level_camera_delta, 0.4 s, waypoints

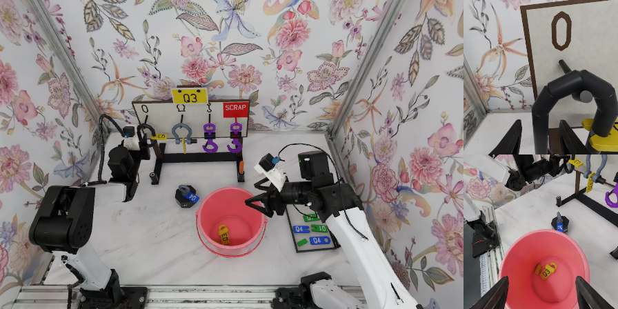R 68 583 344, -83 49 27, 42 24 88, 69. L -345 657 637, -3 1 100, 100 9 3, 42. Camera 880, 1 77 64, 100 -1 0

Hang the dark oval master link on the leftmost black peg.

R500500500500500500501 L500500500501500499458
